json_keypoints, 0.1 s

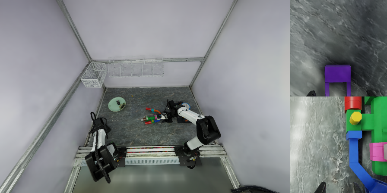R 246 -124 65, -4 51 -86, 99 13 4, 29. L 162 418 25, 22 27 -94, 78 -62 1, 51. Camera -108 38 889, 62 0 -78, -2 -100 -1
{"right": {"points": [250.4, -185.1, 168.7, 222.0, -127.4, 64.5, 270.2, -120.9, 66.3]}, "left": {"points": [134.6, 385.6, 137.6, 189.5, 396.2, 25.6, 133.7, 440.5, 25.2]}}

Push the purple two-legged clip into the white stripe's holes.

{"right": {"points": [250.5, -185.2, 168.6, 221.7, -127.8, 64.3, 270.7, -121.2, 66.2]}, "left": {"points": [133.2, 386.1, 127.8, 186.9, 395.3, 15.1, 130.7, 440.0, 14.8]}}
